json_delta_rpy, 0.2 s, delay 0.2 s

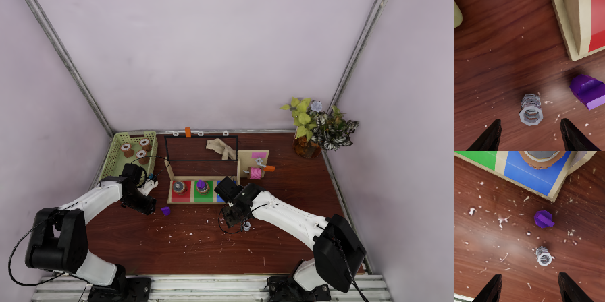R 223 -102 114, 25 5 -97, 40 -92 6, 59. L 290 272 54, 16 -6 -98, -40 -92 -1, 62. Camera -112 -68 900, 63 0 -77, -1 -100 -1

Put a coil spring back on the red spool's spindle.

{"right": {"position": {"x": -0.4, "y": -5.9, "z": -9.0}, "rotation": {"roll": -0.3, "pitch": 0.7, "yaw": -0.2}, "grip": 0.65}}
